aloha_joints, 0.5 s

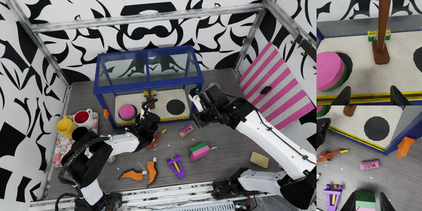R joints 31 71 71 -60 3 5, 266 -158 233, 45 21 -87, 42 -91 0, 34. L joints -46 103 49 18 -39 -22, 382 68 101, 88 0 -47, -3 -100 -6, 52. Camera -93 30 889, 56 -4 -83, -10 -99 -3
[-0.799, 1.802, 0.860, 0.305, -0.674, -0.376, 0.55, 0.535, 1.243, 1.237, -1.044, 0.050, 0.090, 0.35]

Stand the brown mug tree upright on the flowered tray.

[-0.750, 2.186, 1.110, 0.724, -0.770, -0.259, 0.55, 0.535, 1.243, 1.237, -1.044, 0.050, 0.090, 0.35]
